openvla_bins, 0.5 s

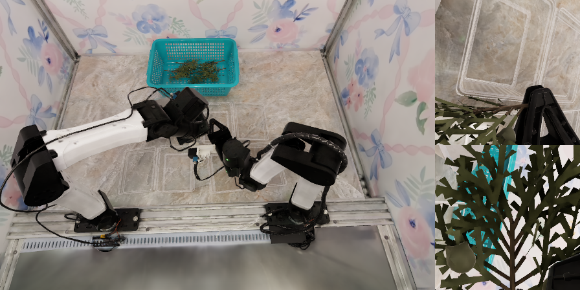R -13 -73 829, -37 -78 50, -23 -44 -87, 7. L -49 -50 792, 36 0 93, 84 -44 -32, 25. Camera 838, 0 -46 -89

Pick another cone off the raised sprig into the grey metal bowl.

128 128 128 128 128 128 0 129 127 132 128 128 128 66
